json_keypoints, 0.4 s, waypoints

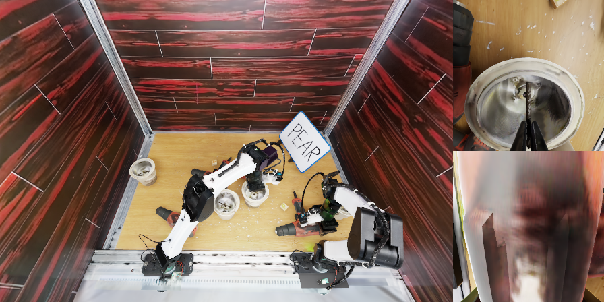R 137 -335 30, -22 7 -97, 97 14 -21, 68. L 272 -58 128, -1 -9 -100, -99 -10 2, 4. Camera -134 62 897, 63 0 -78, 0 -100 -1
{"right": {"points": [163.4, -342.9, 147.3, 94.4, -340.7, 39.6, 180.1, -328.7, 21.3]}, "left": {"points": [273.2, -47.5, 247.2, 260.2, -59.6, 128.0, 283.7, -57.2, 127.5]}}

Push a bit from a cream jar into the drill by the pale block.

{"right": {"points": [163.3, -343.0, 147.3, 114.3, -338.1, 35.4, 160.2, -331.6, 25.6]}, "left": {"points": [271.5, -45.9, 253.7, 262.2, -59.2, 134.4, 282.1, -57.2, 134.3]}}
